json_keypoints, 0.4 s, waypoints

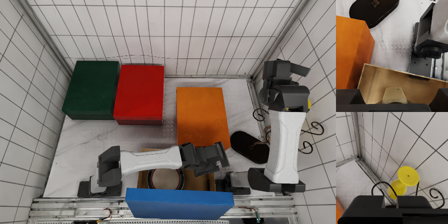R 247 -412 376, 43 -67 -60, -68 -68 28, 0. L 77 -154 122, 8 -48 -88, -98 -18 1, 40. Camera -87 -1 959, 46 -2 -89, -1 -100 1
{"right": {"points": [196.1, -331.6, 448.1, 254.2, -405.7, 373.1, 240.6, -419.3, 378.7]}, "left": {"points": [67.3, -97.2, 226.6, 47.4, -159.7, 121.8, 106.3, -149.0, 121.3]}}

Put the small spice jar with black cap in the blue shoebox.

{"right": {"points": [196.2, -331.6, 448.1, 254.3, -405.6, 373.0, 240.7, -419.2, 378.5]}, "left": {"points": [65.5, -96.8, 206.3, 65.2, -155.6, 101.2, 84.8, -151.9, 101.0]}}
